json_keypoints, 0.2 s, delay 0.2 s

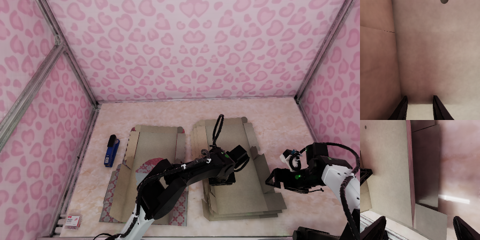R 219 -281 81, 21 43 -88, -4 -90 -44, 86. L 271 -71 22, 19 -7 -98, 1 -100 7, 31. Camera -100 65 897, 63 2 -78, -3 -100 -5
{"right": {"points": [193.1, -331.7, 187.0, 221.0, -233.4, 104.9, 216.3, -327.9, 58.0]}, "left": {"points": [248.5, -62.1, 139.9, 271.0, -96.2, 24.1, 270.5, -45.0, 20.4]}}

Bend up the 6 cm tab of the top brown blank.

{"right": {"points": [151.3, -336.0, 169.1, 180.5, -241.3, 82.9, 182.3, -339.7, 41.6]}, "left": {"points": [248.9, -63.1, 131.2, 271.1, -96.7, 15.2, 270.4, -44.6, 11.7]}}
